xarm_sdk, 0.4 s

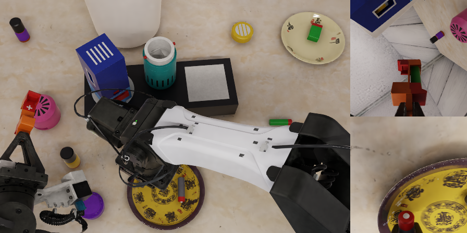R 204 37 35, 2 7 -100, -50 -86 -8, 13. L 212 228 190, 98 9 -17, -19 56 -81, 5. Camera 3 -2 745, 41 -2 -91, -1 -100 2
right.set_servo_cartesian([204.0, 37.3, 35.4, -175.6, 0.9, -30.0])
right.set_gripper_position(119)
left.set_servo_cartesian([212.3, 228.2, 190.2, -101.9, 34.4, -91.5])
left.set_gripper_position(45)

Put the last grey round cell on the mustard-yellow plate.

right.set_servo_cartesian([193.1, 25.3, 20.6, -179.9, 0.4, -30.3])
right.set_gripper_position(62)
left.set_servo_cartesian([212.4, 228.3, 190.2, -101.9, 34.4, -91.5])
left.set_gripper_position(0)
